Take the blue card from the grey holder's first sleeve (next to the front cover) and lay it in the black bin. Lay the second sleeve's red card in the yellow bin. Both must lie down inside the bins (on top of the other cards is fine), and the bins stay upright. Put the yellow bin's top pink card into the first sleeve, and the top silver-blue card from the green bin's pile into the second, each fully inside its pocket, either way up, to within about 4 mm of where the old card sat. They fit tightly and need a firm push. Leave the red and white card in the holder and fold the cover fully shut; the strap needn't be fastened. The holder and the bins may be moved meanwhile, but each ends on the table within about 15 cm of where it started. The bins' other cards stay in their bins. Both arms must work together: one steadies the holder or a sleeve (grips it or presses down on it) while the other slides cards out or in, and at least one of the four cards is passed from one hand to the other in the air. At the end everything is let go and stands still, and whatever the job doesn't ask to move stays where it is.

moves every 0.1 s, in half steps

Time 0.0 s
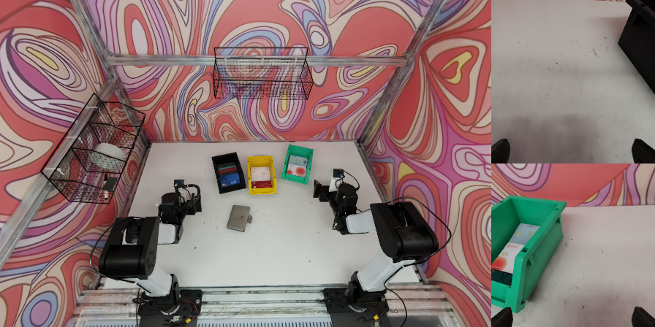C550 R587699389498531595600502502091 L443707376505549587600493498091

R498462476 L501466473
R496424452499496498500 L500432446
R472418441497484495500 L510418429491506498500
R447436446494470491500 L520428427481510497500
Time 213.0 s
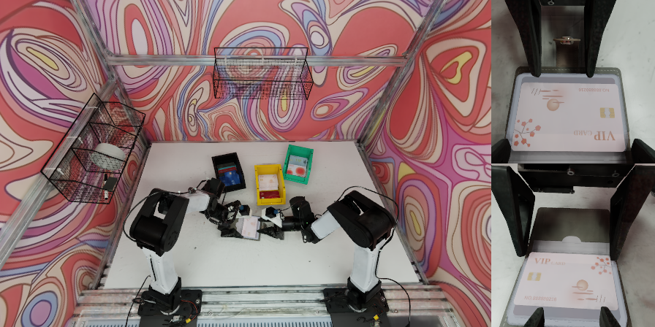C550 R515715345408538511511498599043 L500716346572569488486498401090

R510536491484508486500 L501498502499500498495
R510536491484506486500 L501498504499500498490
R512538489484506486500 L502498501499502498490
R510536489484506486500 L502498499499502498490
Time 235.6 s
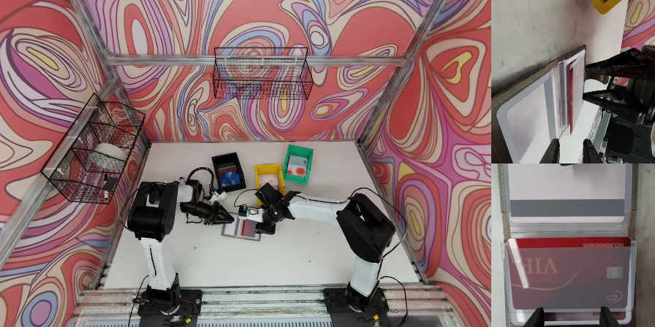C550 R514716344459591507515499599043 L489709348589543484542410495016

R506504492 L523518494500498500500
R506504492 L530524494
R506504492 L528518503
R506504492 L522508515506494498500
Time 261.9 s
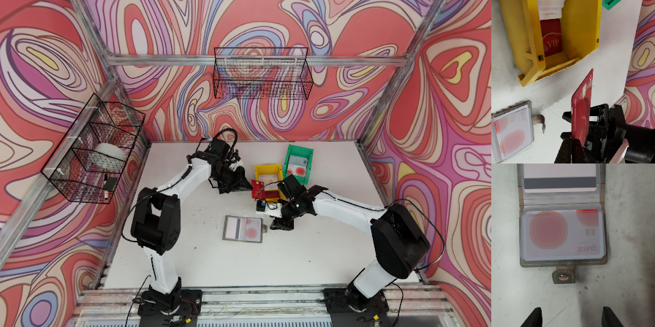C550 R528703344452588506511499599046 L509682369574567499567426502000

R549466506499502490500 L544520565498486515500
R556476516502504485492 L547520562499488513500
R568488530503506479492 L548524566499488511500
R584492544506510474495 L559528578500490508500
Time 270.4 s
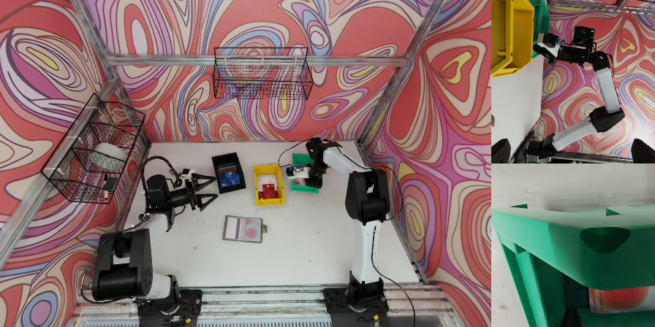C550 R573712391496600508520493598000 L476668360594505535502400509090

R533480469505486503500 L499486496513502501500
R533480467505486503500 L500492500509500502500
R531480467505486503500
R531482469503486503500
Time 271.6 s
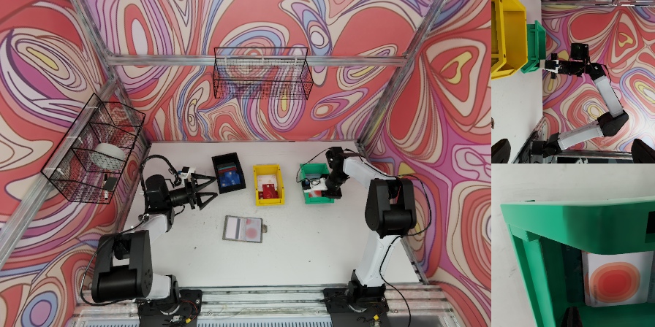C550 R586710377493600507503493600000 L476666359594503534503400502090

R483430521515498511500
R479414530518498514500
R481424553521496517500
R485440562520496520500
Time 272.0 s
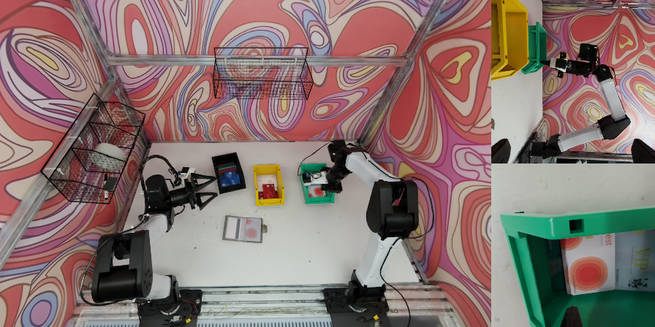C550 R584702382488598514503486599000 L476666360594504535503400503090

R491460562515496519500
R497482542508498514500
R496498534503498512500
R495498530503496512500
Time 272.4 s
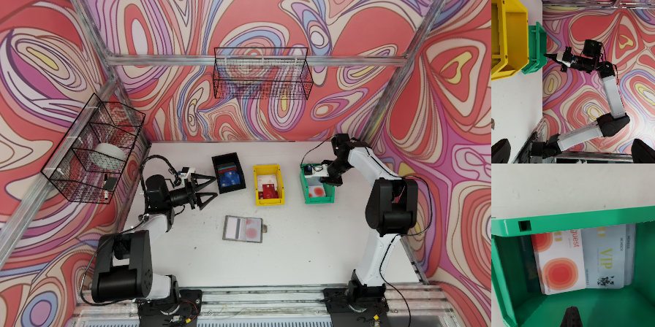C550 R583699388482597518503482598000 L476666360594504535503400503090

R495492536505496511500
R499490535507498511500
R497490530505498511500
R497492528504498509500
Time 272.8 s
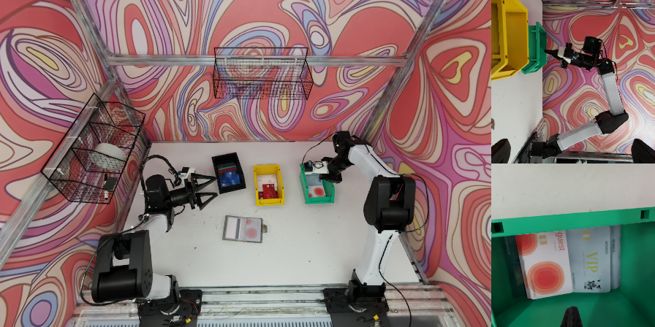C550 R583699392478595520503480598000 L476666360594504535503400503090

R497492530504498509500
R499492527504498509500
R500494523504498509500
R500494516504500507500
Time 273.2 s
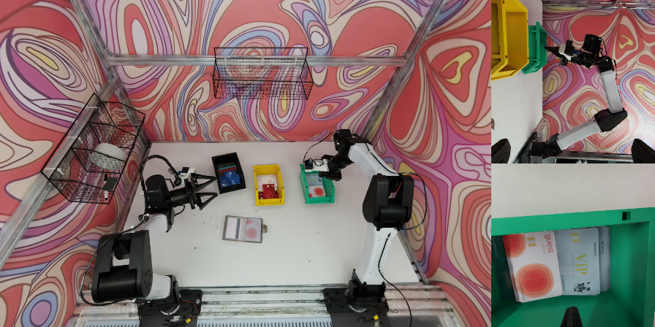C550 R583699395476595521503479598000 L476666360594504535503400503090

R497494513503500505500
R497494513
R497494513
R497494513
R497494513
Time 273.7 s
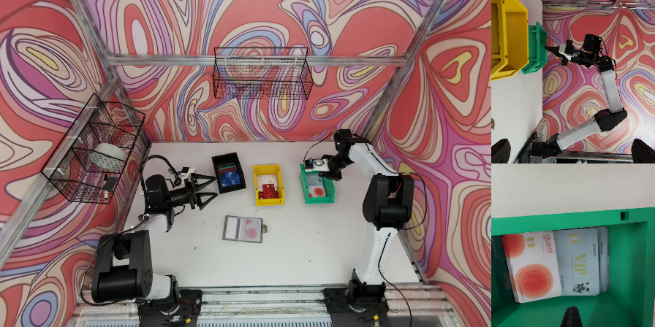C550 R583698395475594522503478598000 L476666360594504535503400503090

R499494511
R500496508
R501498504
hold
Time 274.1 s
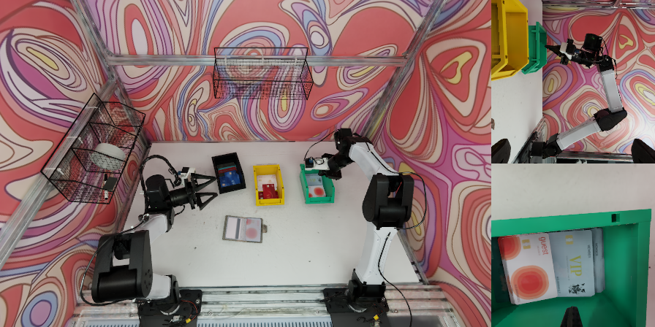C550 R583698396474594522503478597000 L476666360594504535503400503090

hold
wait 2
R493522506501498487500
R488542509502494475500
R489544507502496475500
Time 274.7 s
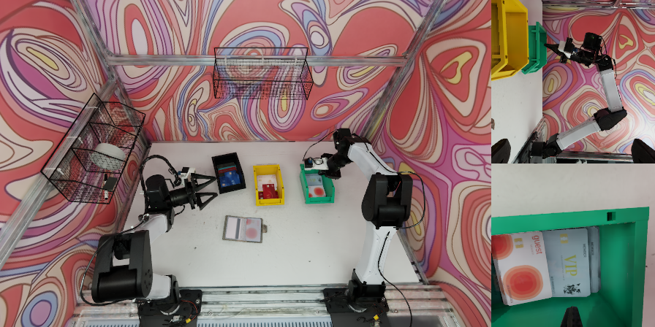C550 R583700398477594524502476597000 L476666360594504535503400503090

R489552505499496471500
R494552502499498471500
R501550504499500473500
R502546501500502475500
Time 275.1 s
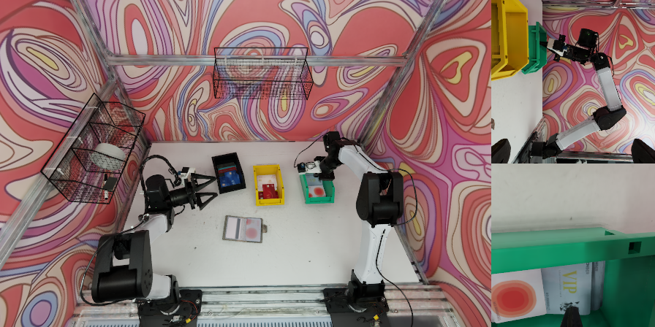C550 R580706399486596524496475597000 L476666360594504535503400503090

R502538501499504480500
R502534499499506482500
R502532499498506484500
R501528496496504486500
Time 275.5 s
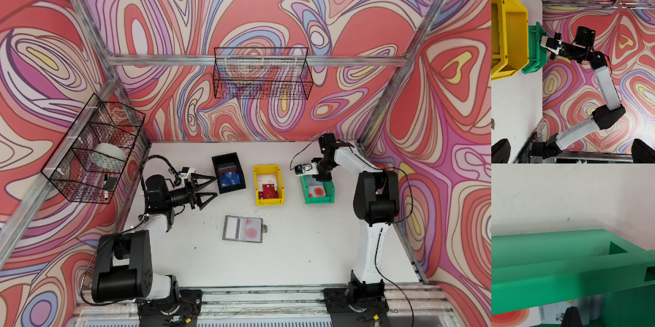C550 R580709401491596525495475597000 L476666360594504535503400503090

R503528495497504488500
R503528495497504490500
R501524496497504490500
R500522494497502490500
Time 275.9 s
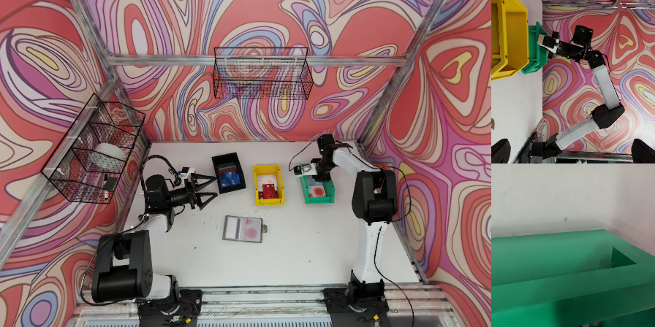C550 R580711401493596525496474597000 L476666360594504535503400503090

R499520490496502491500
R499514490496502493500
R501514489496502493500
R501512489496502493500
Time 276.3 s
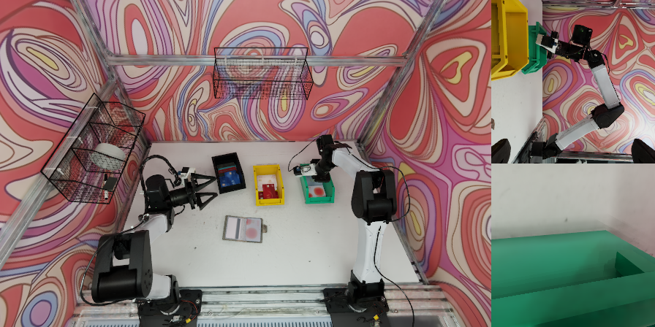C550 R580712401494597525496475597000 L476666360594504535503400503090

R499512490497502495500
R500510492
R503506495
R503502497
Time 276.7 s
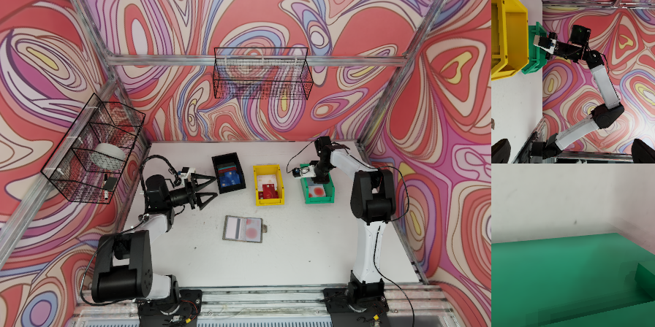C550 R580713400496597524496476597000 L476666360594504535503400503090

hold
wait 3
R501500504
R499504504
R499504504
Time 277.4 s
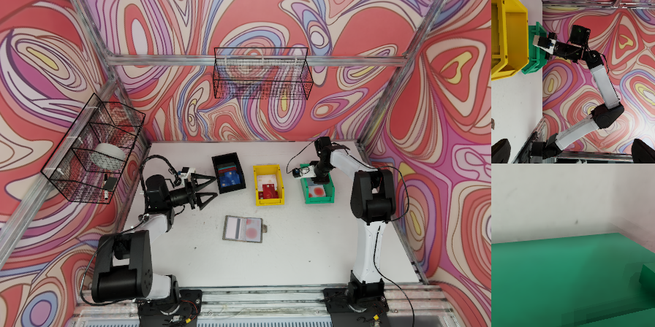C550 R580713400496597524496476597000 L476666360594504535503400503090

R499504502
R501504502
R501504502
R500504500
R500504500
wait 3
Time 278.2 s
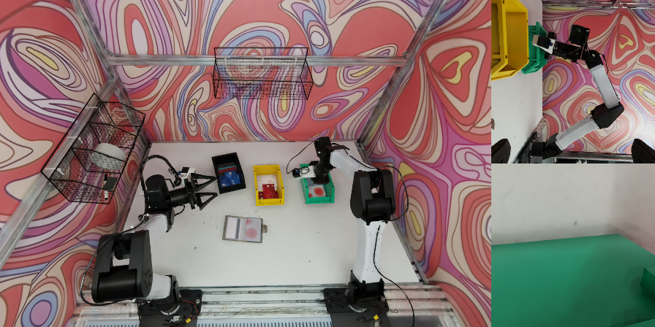C550 R580714400496597524496476597000 L476666360594504535503400503090

hold
hold
R498502501
R499504502
R501504502
R501504502
R499504502
R499504502
R499504502
R499504502
R498504501
R498504501
R498504501
hold
hold
hold
hold
hold
hold
R500502500
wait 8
R499500498
R499498498
hold
hold
hold
hold
hold
hold
R499498498500500500514
R499498498500500500508
R499498498500500500505
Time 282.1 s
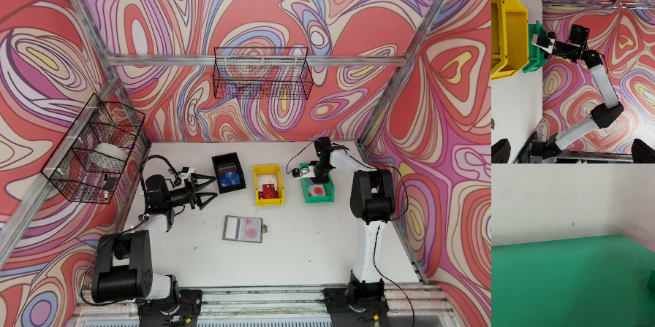C550 R580714401496597525496475597008 L476666360594504535503400503090

hold
R500498494
R500498494
R500500494
R500498494498500499506
R500498494498500499506
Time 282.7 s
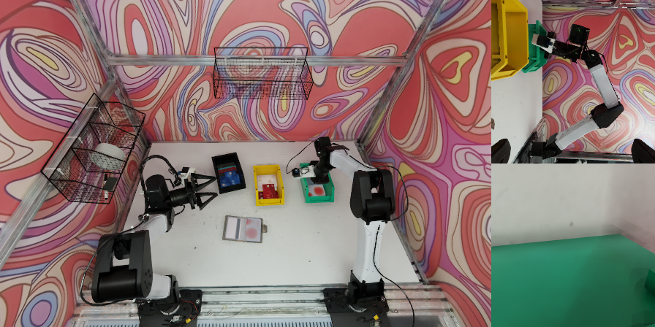C550 R580714401496597524496475597009 L476666360594504535503400503090

R501498496
hold
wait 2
R501498498500500500506
R501498498500500500506
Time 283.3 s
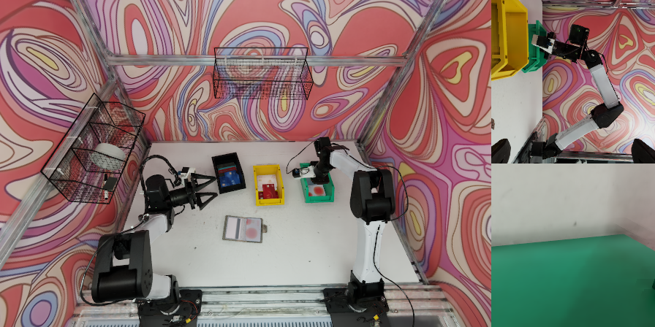C550 R580714400496597524496476597015 L476666360594504535503400503090

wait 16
R501480498
R502462493
R512448491499496511500
R522434488498494523500
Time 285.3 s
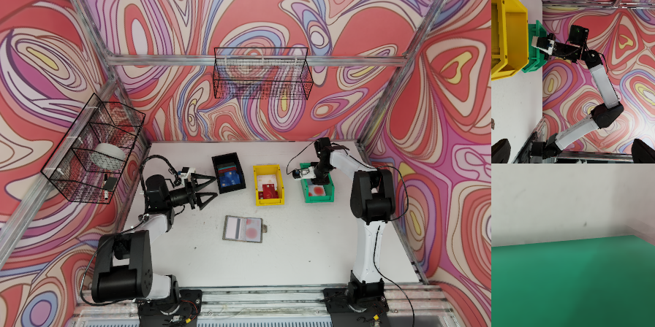C550 R580714398494598520496480598016 L476666360594504535503400503090

R527418493500490533500
R533404502506490540500
R516412506510490530500
R497430505509490520500
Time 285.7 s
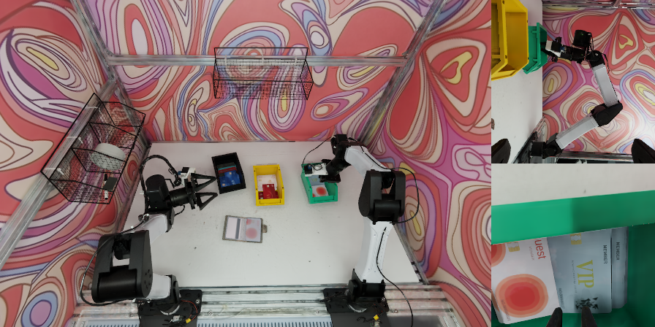C550 R587709397481597518499482598016 L476666360594504535503400503090

R486446504509490512500
R486452508508492508500
R490454511510494506500
R491454513512496505500
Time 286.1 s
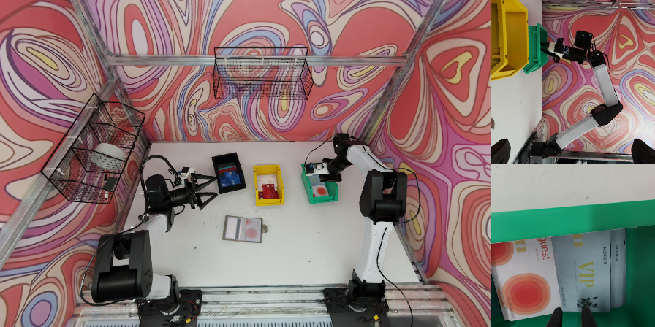C550 R586707397477596517497481598016 L476666360594504535503400503090

R492460510509498504500
R495470505507498502500
R497482505
hold
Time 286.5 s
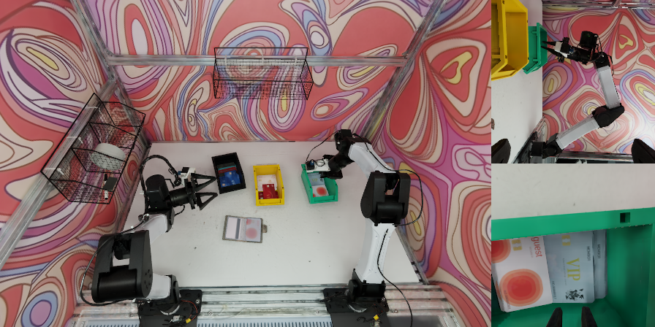C550 R586702398475595521496477597016 L476666360594504535503400503090

hold
R502504499
R500504500
R500504500
R500504500
R500504500
R500504500
R500504500
R500504500
R502504499
R500504500
hold
R500504500
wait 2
R502504499
hold
R506502484498496501492
R511500472498494501492
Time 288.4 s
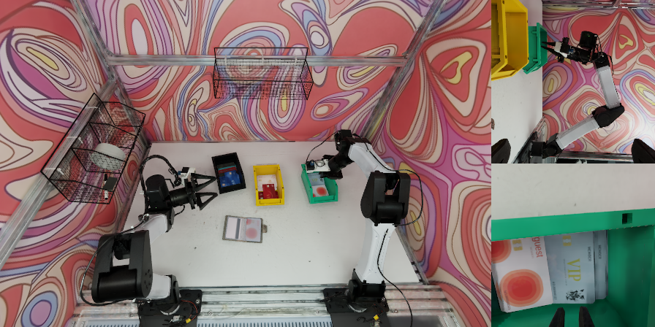C550 R585703397475595520495478597011 L476666360594504535503400503090

R514498465496492501500
R510486477501494502500
R512480482503496503491
R513484478501496504491
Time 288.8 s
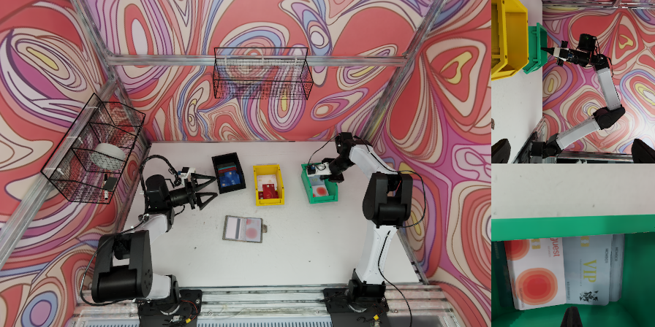C550 R586703394475595518491479597000 L476666360594504535503400503090

R512488476
R512488476499496504500
R510488477499496504500
R510488477499496504500
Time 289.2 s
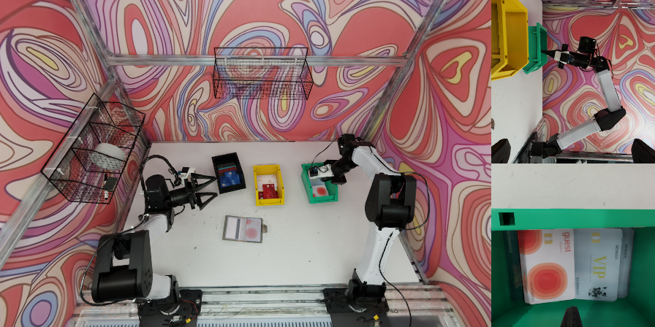C550 R587703391474595517489479597000 L476666360594504535503400503090

R509488479
R506490484
R505490488
R505492488
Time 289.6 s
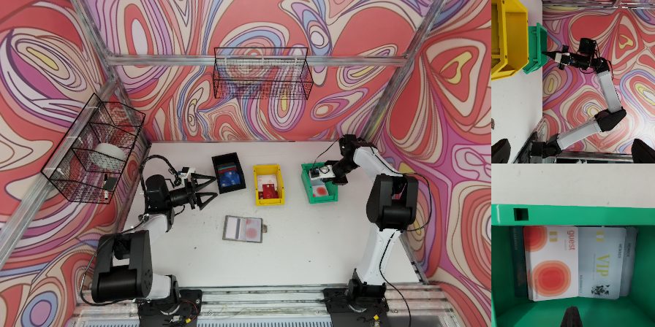C550 R588702390474595517487479597000 L476666360594504535503400503090

R505492488
R505492488
R504494491
R500496494
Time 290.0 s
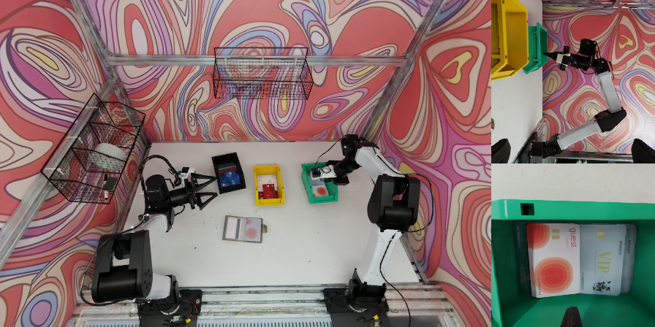C550 R588701390473595518488479597000 L476666360594504535503400503090

R499498496
hold
hold
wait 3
R486480526509502487540
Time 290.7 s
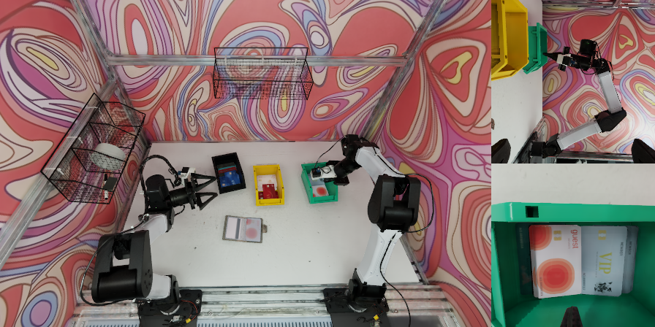C550 R588701389472595517488479597007 L476666360594504535503400503090

R471458549519506477540
R472456565521510470540
R471462572521510470540
R488480565518512473538
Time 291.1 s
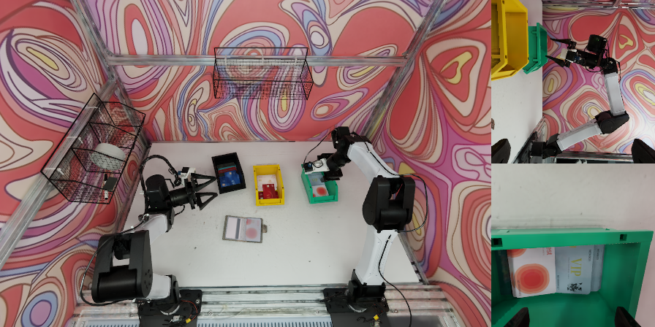C550 R582695395480595524486473595065 L476666360594504535503400503090

R502500555510514477519
R507518542506512482500
R507530535502510485500
R502530531503506489500
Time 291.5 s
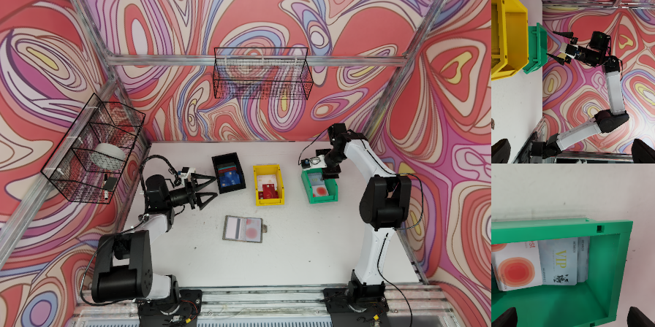C550 R583694399488595528488471595084 L476666360594504535503400503090

R498530532504504491500
R496530534504504491500
R496532534504504491500
R495532534504504493500
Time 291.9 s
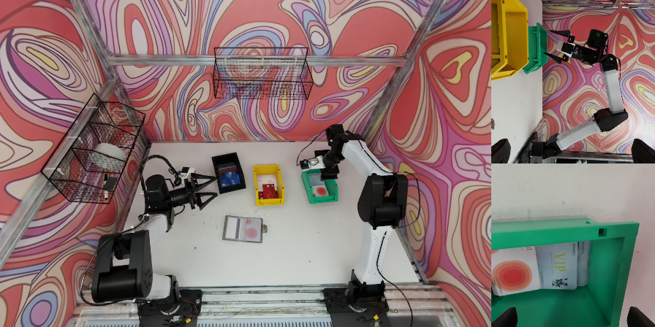C550 R583696400490596527488471595084 L476666360594504535503400503090

R494524533506504492500
R495516530506504492500
R497514528506504492500
R498516525505502495500
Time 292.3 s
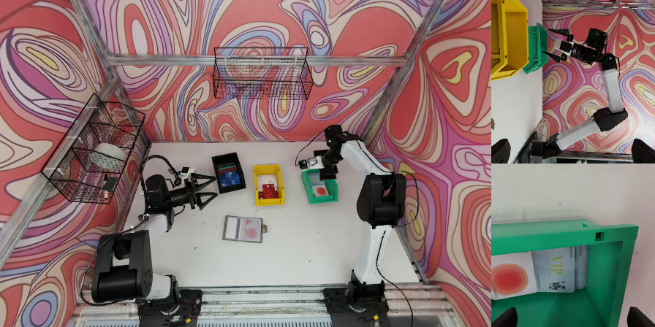C550 R582697401491595528488471595084 L476666360594504535503400503090

R498516525505502495500
R498516523505502495500
R497514519503502495500
R498506515
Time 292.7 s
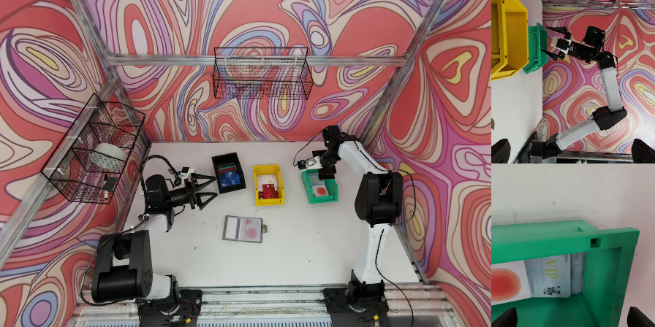C550 R582699403492595529488470595084 L476666360594504535503400503090

R500498508
R503496503
hold
hold
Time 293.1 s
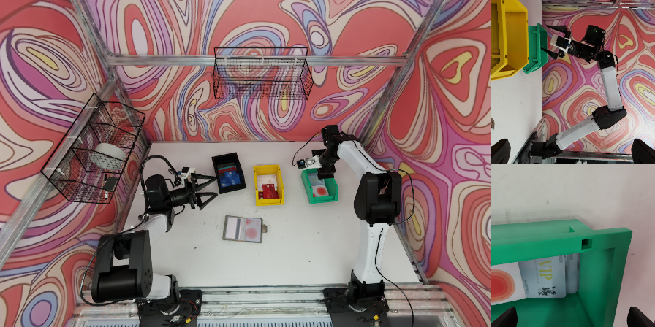C550 R582699404493595530488469594084 L476666360594504535503400503090

hold
R499516504
R498532509
R498534509
R498544509
R497544505
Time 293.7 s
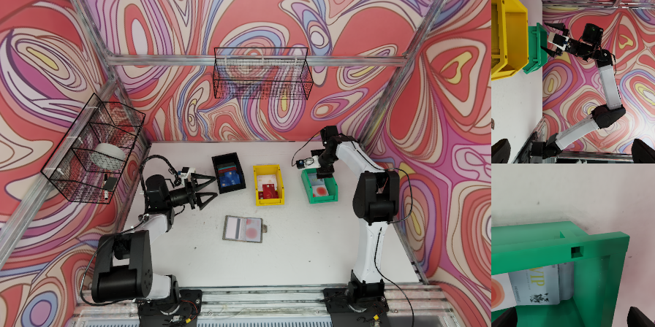C550 R582701406493595532489468594084 L476666360594504535503400503090

R497546503
R498544501
R497536495
R498534494496500499495
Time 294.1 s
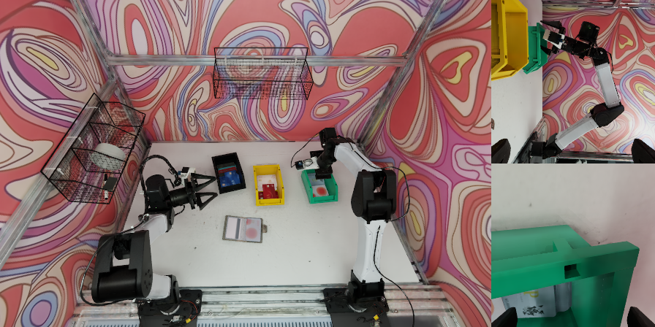C550 R582705408493594532489467594084 L476666360594504535503400503090

R498536494496500499495
R497538495
R497542495494500500500
R496536493494500500500
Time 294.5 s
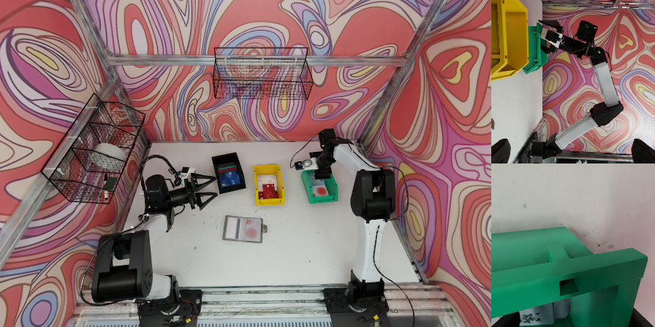C550 R582707409493594533489467594080 L476666360594504535503400503090

R497530490494498500494
R497524488494498500494
R497522488494498500500
R497522488494498500500
